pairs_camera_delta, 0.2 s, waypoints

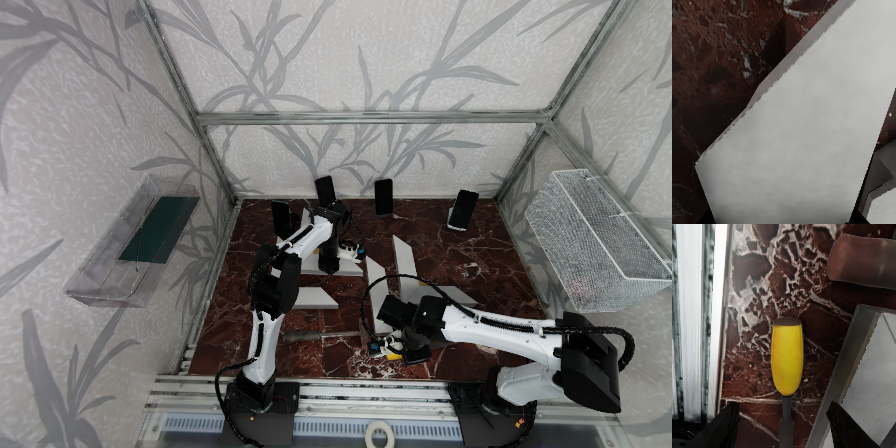R 192 344 762, -2 63 78, -20 -77 61, 58. L -18 140 948, 3 62 78, -5 79 -62, 59. Camera 892, -3 -62 -79

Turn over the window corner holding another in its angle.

R: position x=+0 y=+0 z=+0 rotation rx=-0.3 ry=-0.1 rz=+0.0 grip=-1 | L: position x=-1 y=+18 z=+21 rotation rx=-0.7 ry=-0.1 rz=+0.0 grip=-14
